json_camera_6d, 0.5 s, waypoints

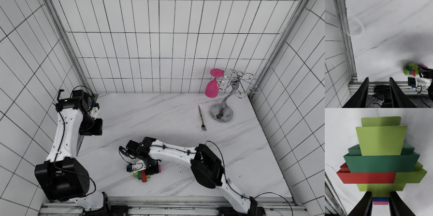R -50 313 865, 6 63 78, -18 -76 63, 31. L -310 118 790, 1 52 85, 100 0 -1, 41. Camera 893, 0 -64 -76
{"right": {"position": [-0.050, 0.313, 0.865], "rotation": [-0.982, 0.175, -0.065, -0.177, -0.758, 0.628], "gripper": 0.031}, "left": {"position": [-0.310, 0.118, 0.790], "rotation": [0.001, -0.855, 0.519, 1.000, -0.004, -0.008], "gripper": 0.041}}

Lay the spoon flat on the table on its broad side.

{"right": {"position": [-0.042, 0.316, 0.865], "rotation": [-0.981, 0.190, -0.045, -0.174, -0.745, 0.644], "gripper": 0.000}, "left": {"position": [-0.311, 0.118, 0.790], "rotation": [-0.004, -0.858, 0.514, 1.000, -0.005, -0.001], "gripper": 0.040}}
